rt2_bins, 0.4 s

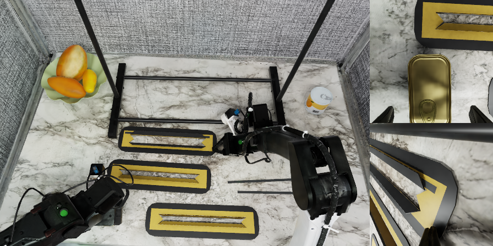R 369 -131 15, 15 71 -69, 23 -70 -67, 0. L 163 190 80, 38 -1 -93, -1 -100 1, 79. Camera -42 -30 893, 50 0 -87, 1 -100 0

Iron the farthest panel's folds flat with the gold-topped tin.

0 128 128 128 128 128 128 255 128 128 128 128 128 128 36
